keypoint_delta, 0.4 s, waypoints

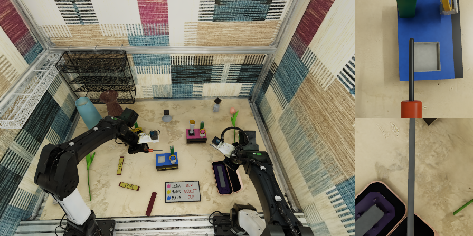R 217 750 381, -17 85 50, 62 -30 73, 3. L -155 768 422, 48 88 0, 7 -3 -100, 13. Camera 887, -1 78 62, 100 1 0

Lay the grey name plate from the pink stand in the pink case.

R471508452563487533563484517 L467509470525484530526480503
